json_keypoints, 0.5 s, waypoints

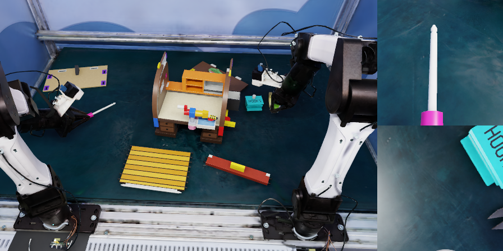R 349 -280 82, 14 23 -96, 88 -47 2, 23. L 298 313 62, 61 -59 -53, -72 -68 -8, 13. Camera -296 -34 686, 67 3 -74, 4 -100 0
{"right": {"points": [332.2, -307.4, 197.3, 330.3, -269.8, 81.3, 368.2, -290.0, 82.1]}, "left": {"points": [224.7, 383.2, 125.4, 286.4, 301.5, 60.6, 310.5, 324.3, 63.4]}}

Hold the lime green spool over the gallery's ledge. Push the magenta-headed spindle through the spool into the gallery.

{"right": {"points": [299.2, -281.2, 319.9, 311.7, -251.2, 203.9, 329.7, -259.8, 205.3]}, "left": {"points": [271.7, 379.8, 137.6, 342.6, 295.4, 89.1, 357.7, 305.8, 97.2]}}
